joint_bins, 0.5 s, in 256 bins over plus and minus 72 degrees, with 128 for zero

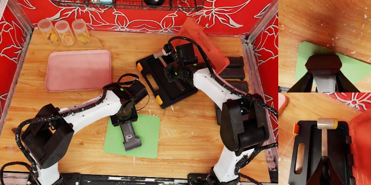R joints 17 111 78 -22 -6 -10, 463 -149 74, 51 26 -82, 47 -88 2, 12. L joints -46 113 78 -57 0 -62, 242 45 26, -2 0 -100, 27 -96 0, 50. Camera -2 -4 852, 41 -1 -91, 0 -100 2

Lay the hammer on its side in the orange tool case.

128 128 128 128 128 128 0 128 128 128 128 128 128 27
